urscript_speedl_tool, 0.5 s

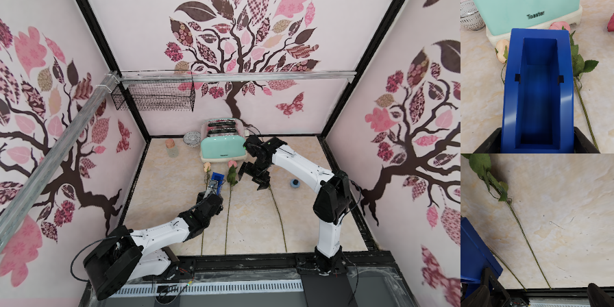R 90 720 430, -28 96 -5, 89 23 -40, 88. L -78 777 399, 11 52 85, 97 13 -21, 56. Camera 884, 0 77 64, 100 0 0

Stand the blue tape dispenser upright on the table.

speedl(in_tool([0.000, 0.000, 0.000, 0.01, 0.00, 0.00]), a=5) # right
rq_move(20) # right
speedl(in_tool([-0.003, -0.120, 0.026, 0.12, -0.01, -0.17]), a=5) # left
rq_move(214) # left
